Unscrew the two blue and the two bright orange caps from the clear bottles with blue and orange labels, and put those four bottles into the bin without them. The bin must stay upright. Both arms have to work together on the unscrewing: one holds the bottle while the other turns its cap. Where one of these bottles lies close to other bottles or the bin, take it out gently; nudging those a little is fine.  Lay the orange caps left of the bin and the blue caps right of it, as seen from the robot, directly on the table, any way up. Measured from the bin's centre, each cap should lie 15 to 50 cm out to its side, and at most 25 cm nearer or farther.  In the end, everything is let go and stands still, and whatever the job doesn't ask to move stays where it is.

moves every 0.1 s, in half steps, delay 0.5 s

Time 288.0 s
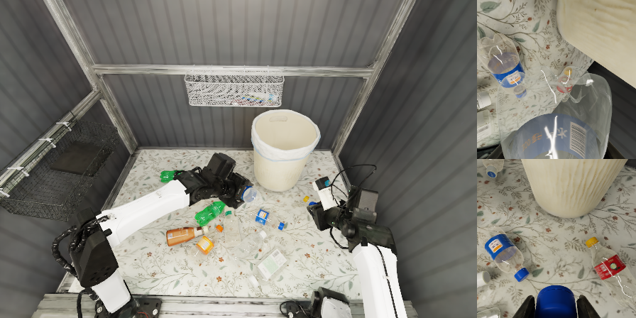C548 R566657335477571567596502530029 L508655349565569532541433562057

R585550604472530489490
R580550606473528487490
R574552606471526486490
R566562598469524485490
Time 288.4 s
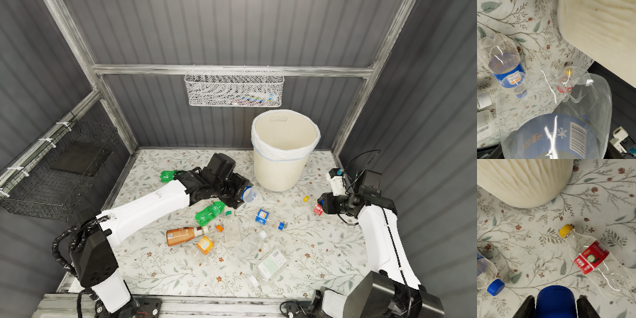C548 R580666346483582555599515509029 L508655349565569532541433562057

R565570589467524486490
R553598567469522492490
R543622548470520494490
R521628513475514498490
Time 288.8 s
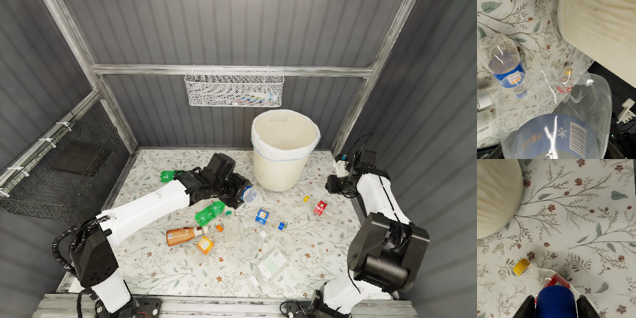C548 R595671366497588547599508493029 L508655349565569532541433562057

R507620499480510501490
R499590493488506502490
R498576495493504501490
R495572491492502503490
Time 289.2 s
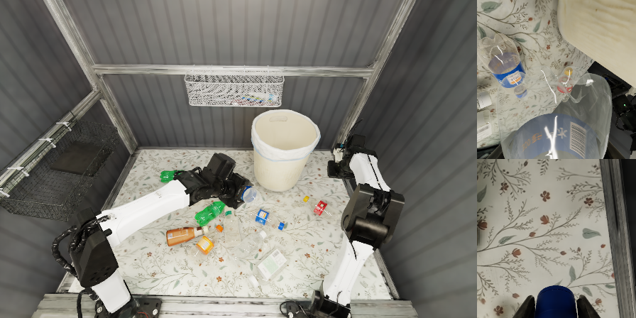C548 R606680386509591539599498483029 L508655349565569532541433562057

R492570488491502505490
R490560483490502504490
R490552483489502506490
R489546480489502506490
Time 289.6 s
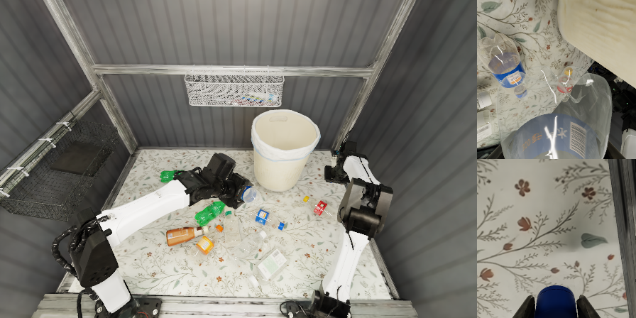C548 R609693389512594533598495479029 L508655349565569532541433562057

R489544480489502506490
R489542480489500506490
R489542480489500506490
R489540480490500504490
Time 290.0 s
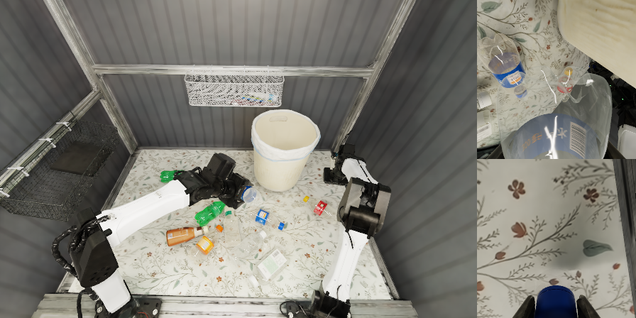C548 R610697390513593534598494479029 L508655349565569532541433562057

R490530483491500505490
R492512493
hold
R497496501
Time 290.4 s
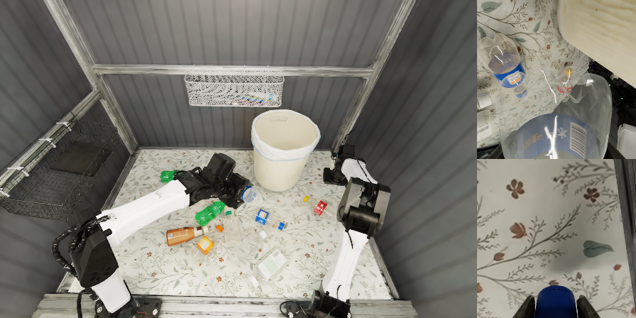C548 R610698389513593534598494479029 L508655349565569532541433562057

R497496501
R497496501
R497496501
R499496502
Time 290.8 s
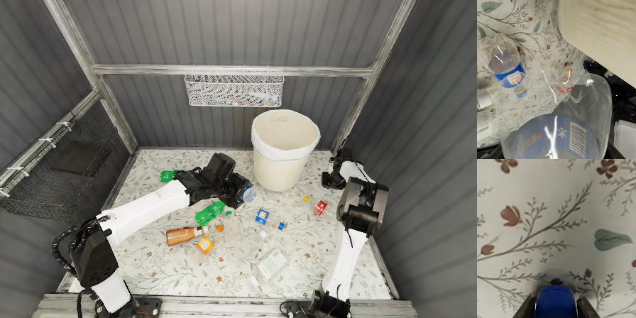C548 R608703387511595529598495479029 L508655349565569532541433562057

R500496500
R499496502
R501496503
R501496503
R501494503
R503496503
R503496503
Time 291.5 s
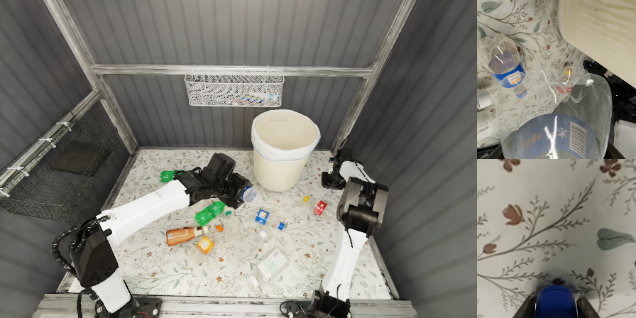C548 R608703387510595529598496479029 L508655349565569532541433562057

R501496503
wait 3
R500498500501500498520
R500498500501500498520
R500498500500500500518
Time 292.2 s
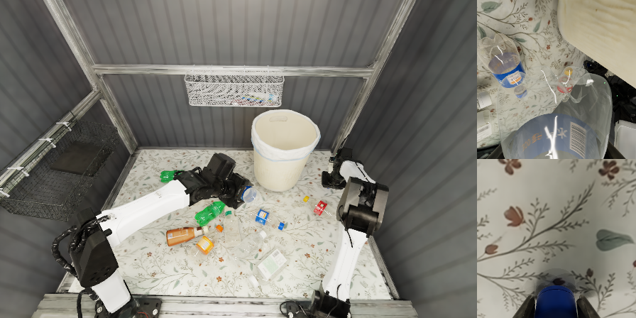C548 R608703387510595529598496479029 L508655349565569532541433562057

R500498500
R500470496500500500508
R499444493500500500508
R494402483502500501505
R489364474506500500500
R471354445513500505500
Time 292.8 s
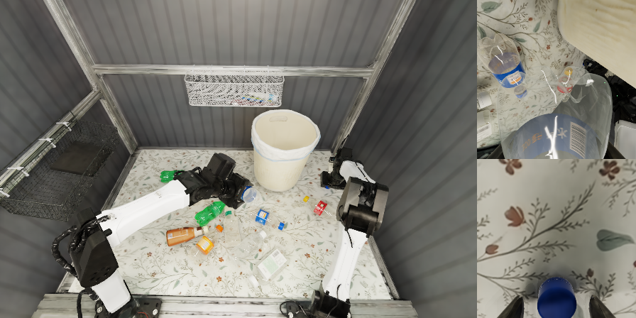C548 R608703387510595529598496479047 L508655349565569532541433562057

R456358422520500510500
R439394395523500518500
R432430386523500524500
R430452390524500527500
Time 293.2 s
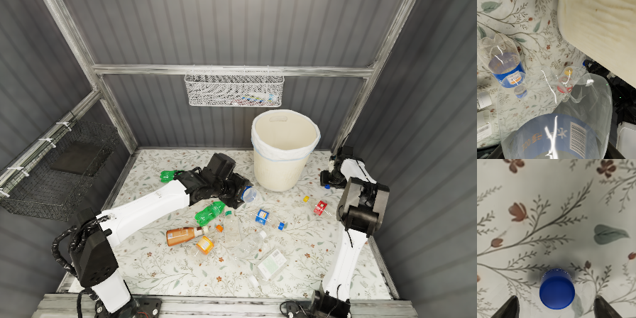C548 R607699386509596527598496479055 L508655349565569532541433562057

R436454398528500527500
R433448406533500526500
R429442409534498527500
R420440416535494525500
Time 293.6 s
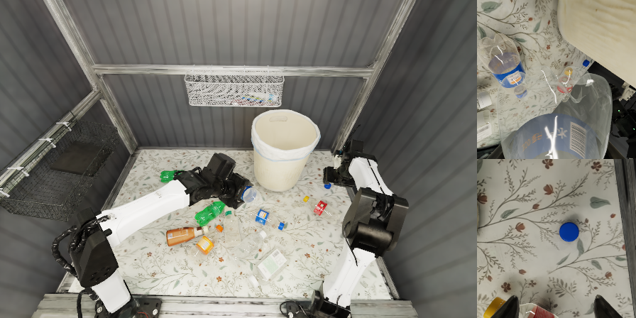C548 R599679373505594535598502480055 L508655349565569532541433562057

R412442419533490524500
R401446425534482522500
R393448428533478520500
R384448435533470515500
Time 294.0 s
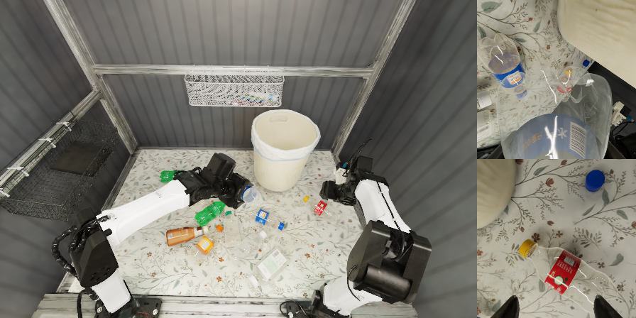C548 R588673353493590544597517481055 L508655349565569532541433562057

R374450442533462509500
R371450452534456501500
R372454459537454494500
R376452469540456486500
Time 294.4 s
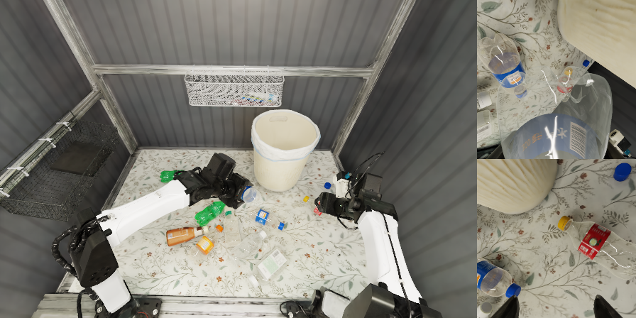C548 R576663340483579559595528489055 L508655349565569532541433562057

R385450479546460482500
R393446491551468480500
R399442498553476481500
R411454527548490487500
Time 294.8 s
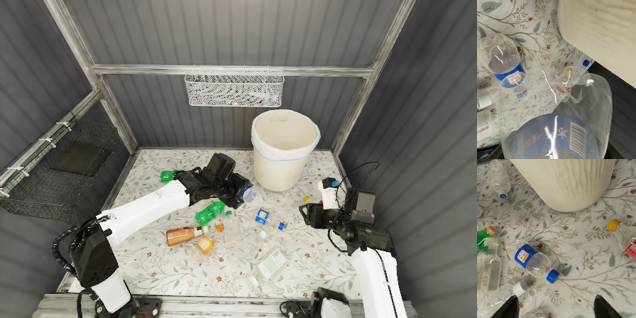C548 R555653330468567568594529516055 L508655349565569532541433562057

R423470557542502493500
R451490579529514499500
R468500584521518502500
R488488562519516508500
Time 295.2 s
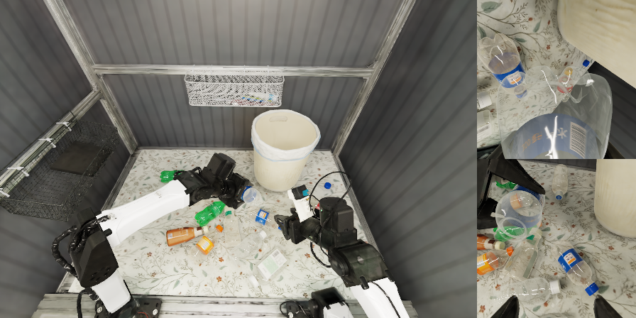C548 R532646322451555568585514551055 L508655349565569532541433562057

R497478540518510509500
R504468523519508512500
R504474517516506509500
R503480514512506507500
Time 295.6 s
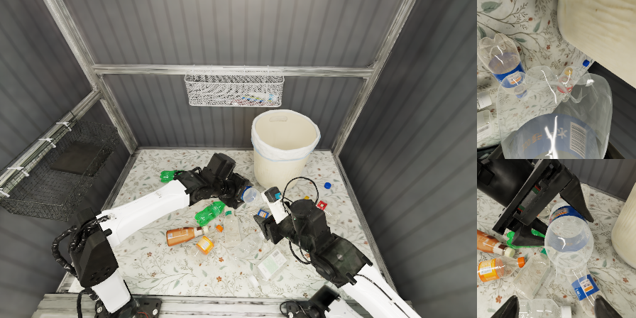C548 R518646326448550569580500560055 L508655349565569532541433562057

R506482513510506506500
R504484510509506506500
R503488508507504505500
R502492505
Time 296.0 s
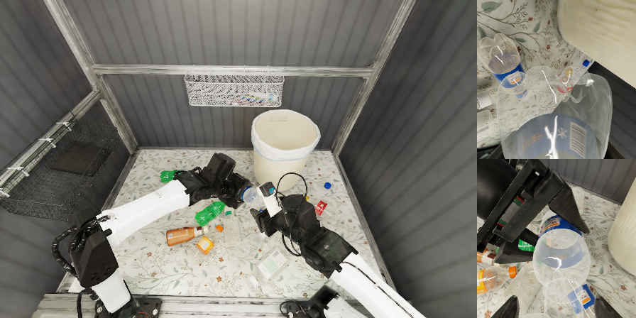C548 R516646330450548572582499558055 L508655349565569532541433562057

R501496503
hold
hold
hold
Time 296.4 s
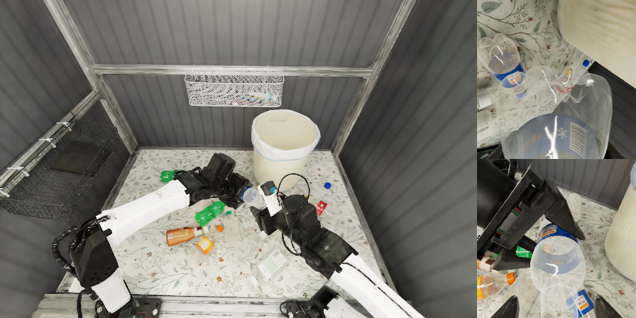C548 R516645331450545574583499556055 L508655349565569532541433562057

R501502498498500499460
R501502498498500499460
R501502498498500499463
R501502498499500497476
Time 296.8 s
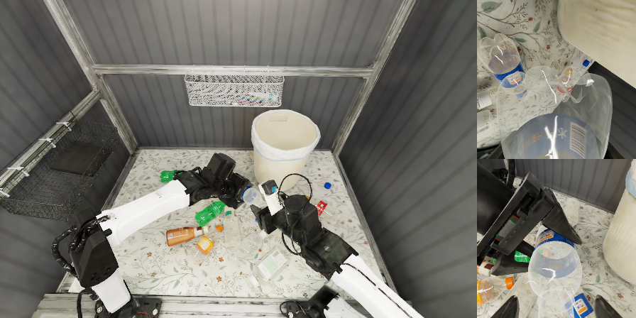C548 R516644332450543575583499555055 L508655349565569532541433562057

R501502498499500497476
R501502498499500497476
L500498500500500500528
L500498500500500500528
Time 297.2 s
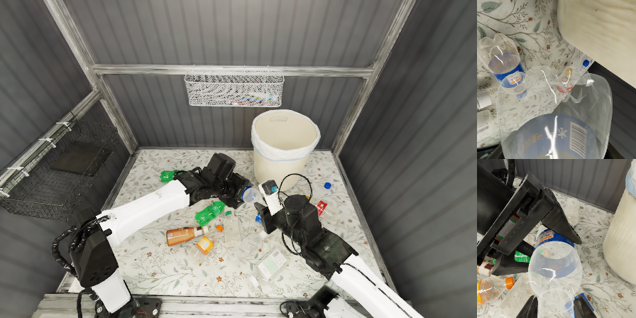C548 R516644332450543575583499555024 L508655349565569532541433562057

L500498500500500500524
hold
R497496501 L480478490
R497494501 L463460480
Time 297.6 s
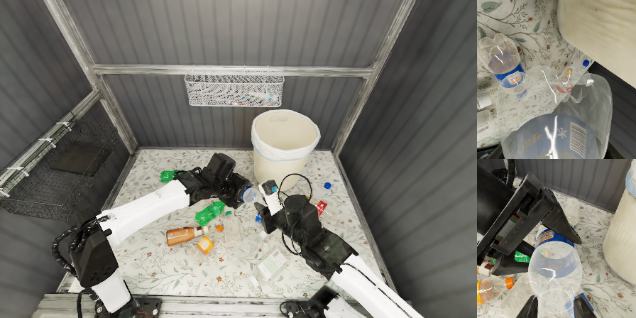C548 R516644332450543575583499555024 L508655349565569532541433562058

R498466504503502499490 L443444470510512508491
R500440504500506494490 L433444462517524516491
R503398508501510487490 L454480469529544529495
R506376507499514482490 L479516476536558538500
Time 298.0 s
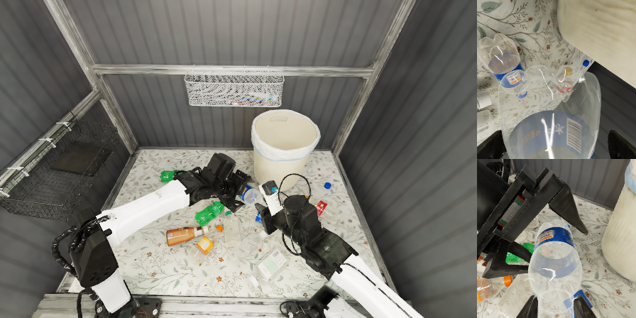C548 R517645332452544575584498555024 L508655349565569532541433562083

R519380512494518478490 L503538486540570544500
R528368522498522480490 L510564485540576551500
R545362544502528490490 L514588482535580557500
R555362561503530499490 L516610476533582561500
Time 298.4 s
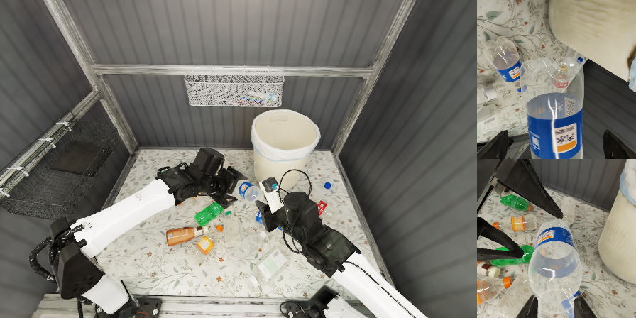C548 R517639333453544577585497553024 L500645346565568535544429555075

R568400573498528506490 L520602478535584557500
R585458582483530504490 L523566486541586547500
R584500586476526505490 L526542493544588540500
R577506587475520507490 L527540498543588537500
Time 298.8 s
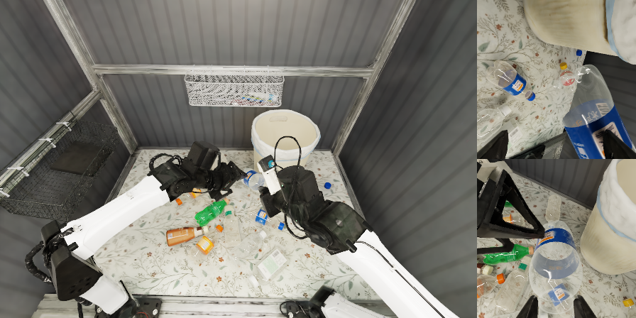C548 R519621335467555577588488546024 L499641348565567536564426521075

R572502588480516511490 L524550495541590538500
R570496587484516513490 L522558494539590537500
R557498573487510512490 L521560491539592537500
R543504559489508511490 L523556492538592535500
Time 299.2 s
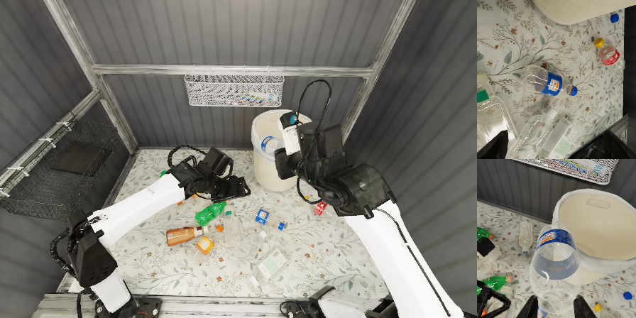C548 R532601349481550584596490527024 L501654346557579525582446482075

R518512531491500507490 L523554492536594534500
R503514510491496505490 L523554492535594531500
R492512499494496504490 L521556491535596531500
R492506499496496505490 L519560490533596531500
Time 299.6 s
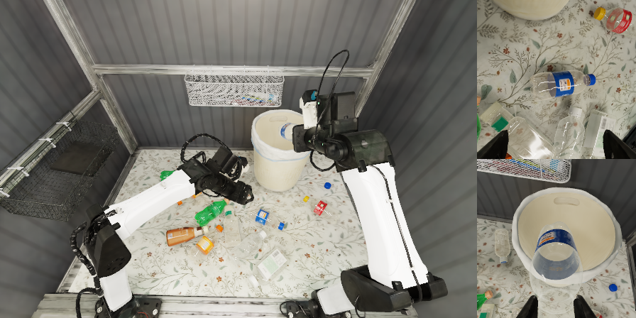C548 R548598366492556583599495512024 L504658347553583520573468440075

R493506501497496503490 L519560490531596530500
R493506501 L519560490529596529500
R496506505 L517560490527598528500
R498508506 L515560489525598528500
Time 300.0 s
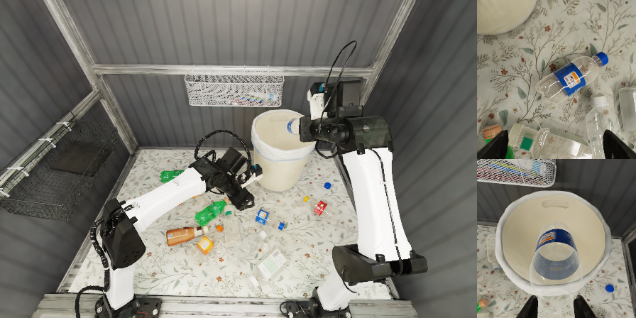C548 R552598371494558581600498509024 L507663348548586515544491411075

R500506504 L510556485521586524500
L505554483517576522500
L501544481508552518500
L500534483503532514500
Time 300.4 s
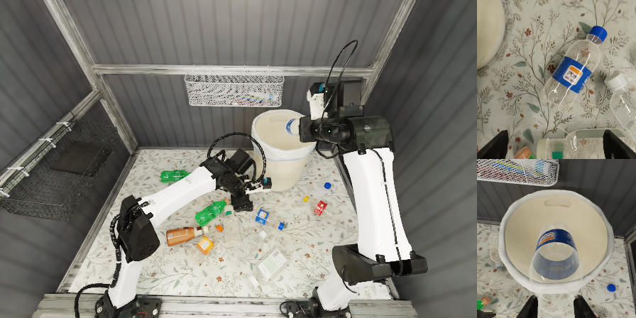C548 R552598371492558581599499511024 L511669349544589510501510401075

L498530484498518510500
L498530484494512509500
L498530484494508509500
L498530484492506510500
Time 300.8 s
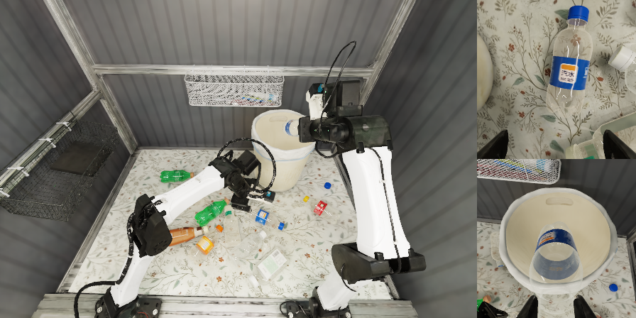C548 R551599371491559580599500511024 L513673349539592506463521410075

L499528487493504508500
L500522489493502506500
L499508493
hold
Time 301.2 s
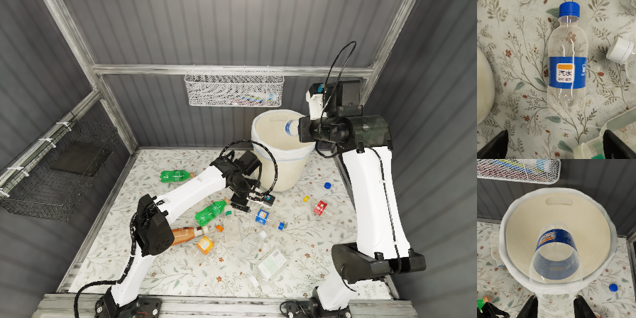C548 R551599371491559580599500511024 L513674349538592505454523414075

L502496501
L502494501
L502494501
hold
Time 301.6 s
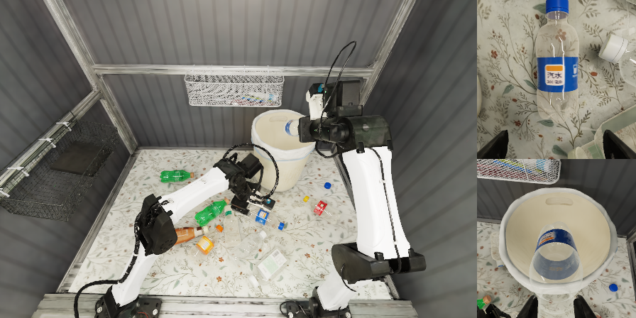C548 R551599371491559580599500511024 L513678347534594501452519414075

hold
hold
R498512516497500501490
R495526535
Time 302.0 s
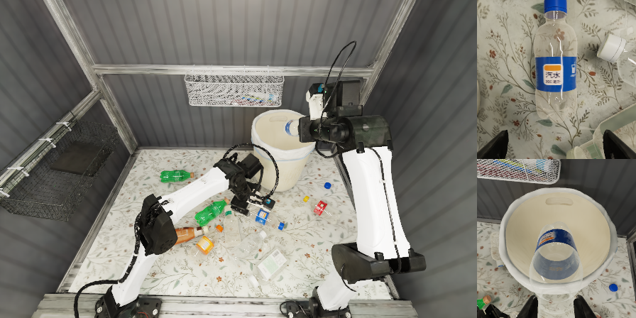C548 R551599371491559580599500511024 L513678347534594501452519414075

R490542556493498501490
R487554575493498501490
R487550568495498502490
R487542568497498503490
R486536566498498504490
R488530562
R488542562498498504490
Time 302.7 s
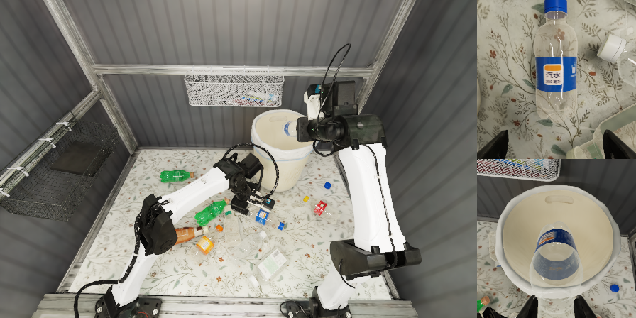C548 R551603375491562578599500511024 L513678347534594501452519414075

R489548560498498506490
R490536552
R489546554497498503490
R487556553493498501490
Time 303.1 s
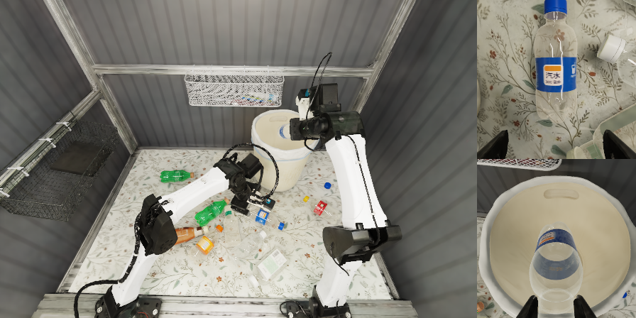C548 R550613385491566575599500512024 L513678347534594501452519414075

R487552549491500501490
R483562547490498504490
R481564542486498507490
R483556532488498508490
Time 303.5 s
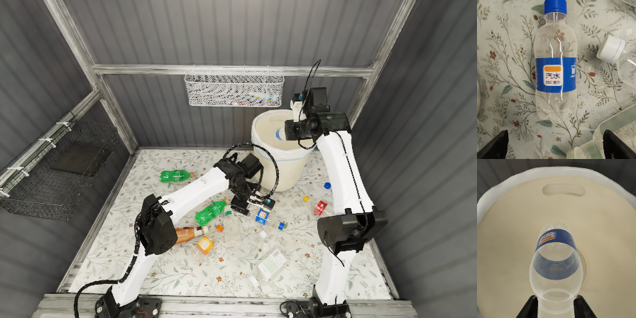C548 R548621393490569572599501513024 L513678347535594501452519414075

R482566527484500513490 L511514500
R485580520479500515490 L519530497
R487570516481500514490 L523536496
R492580514479500509490 L528558494
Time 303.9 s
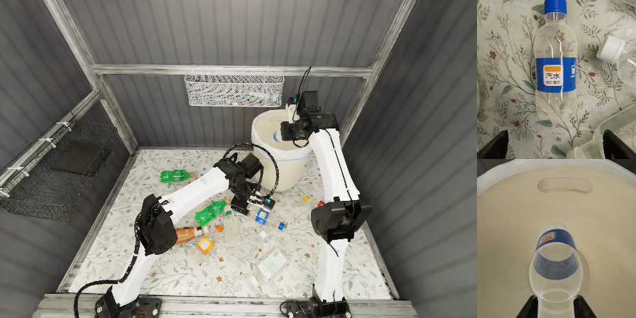C548 R548630401490572569599502513024 L513678347535594501452519414075

R496586509477500504490 L531580493
R497574507480498501490 L526584495496498505500
R495576507482498497490 L522584498498498506500
R496570505483498493490 L519572501
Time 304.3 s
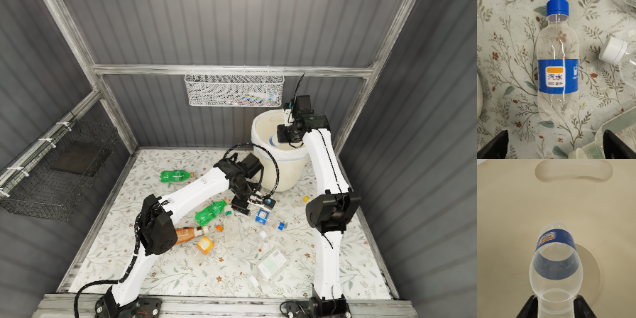C548 R546640406486576564599507513024 L514677347536593502452520415075

R496564505486498492490 L516564502
R496560505487498490490 L513562501
R497552501488498493490 L511562500498496504500
R498540499490498494490 L509560499498496506500
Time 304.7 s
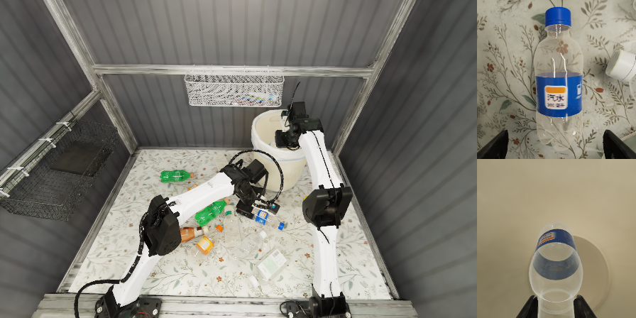C548 R545652409486581557599509512024 L518684346536593501451520415075

R497530497491498496490 L506556500500496506500
R497526497493498497490 L504552500500498506500
R496528494491498496490 L504548500
R497532492491498496490 L503550499500498506500
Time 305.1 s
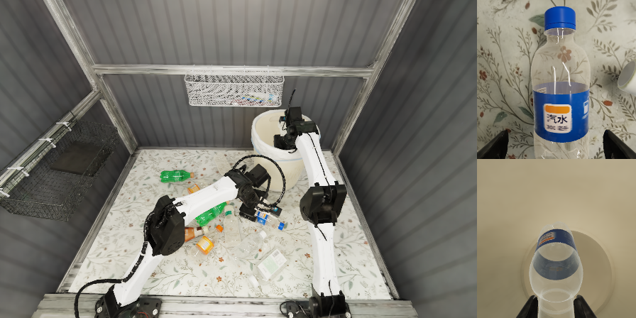C548 R546660410487584553599508511024 L521690346537593501451521415075

R496534494491498496490 L503552499500498506500
R496534494491498496490 L502548496499498508500
R496530494491498496490 L497544497499496508500
R496530494491498496490 L497538497500496506500
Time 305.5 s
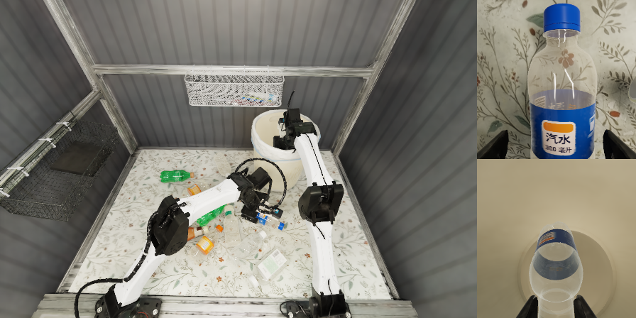C548 R546662411488585552599508511024 L523694347537593501451521415075

R496528494491498496490 L496532498500496506500
R497522492493498497490 L494530500500498506500
R497518490493498497490 L494530500500498506500
R497516490494498498490 L494528498500498506500
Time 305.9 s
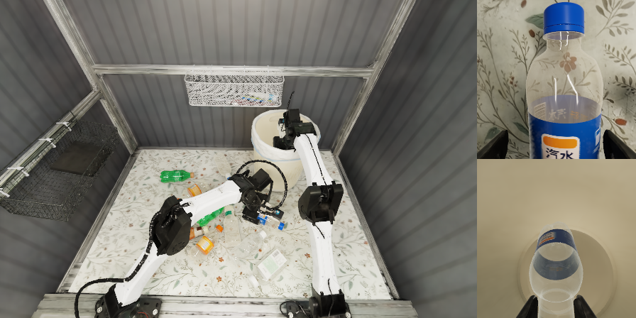C548 R546663411488585551599508511024 L524696347537593501451521415075

R497514492494498498490 L494524498500498506500
R496512494 L496514498
R496498498
R496496500
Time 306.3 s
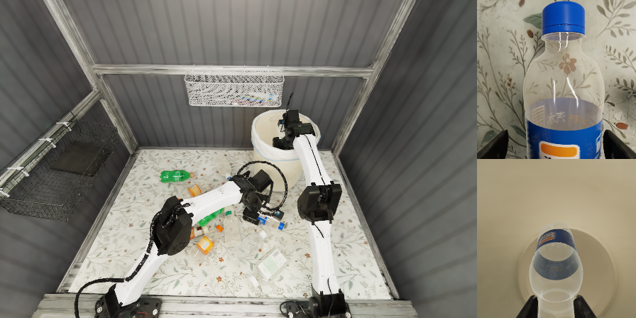C548 R546665412488586550599508511024 L524697347537593501452520415075

hold
hold
hold
hold
